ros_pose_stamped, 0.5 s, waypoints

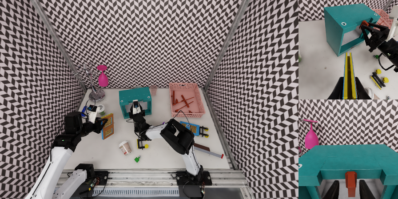R 411 50 186, 98 19 0, 19 -98 -1, 32. L 265 218 227, 71 -48 -50, -43 -87 22, 14. Camera -119 -55 878, 64 1 -77, 0 -100 -1
right_pose: {position: {x: 0.4113, y: 0.0500, z: 0.1860}, orientation: {x: -0.703, y: -0.064, z: -0.705, w: 0.072}}
right_gripper: {position: 0.0323}
left_pose: {position: {x: 0.2650, y: 0.2182, z: 0.2265}, orientation: {x: 0.855, y: -0.144, z: 0.453, w: 0.207}}
left_gripper: {position: 0.0139}

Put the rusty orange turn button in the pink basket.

right_pose: {position: {x: 0.4160, y: 0.0494, z: 0.1861}, orientation: {x: -0.704, y: -0.065, z: -0.704, w: 0.070}}
right_gripper: {position: 0.0103}
left_pose: {position: {x: 0.2650, y: 0.2182, z: 0.2264}, orientation: {x: 0.855, y: -0.144, z: 0.452, w: 0.207}}
left_gripper: {position: 0.0000}
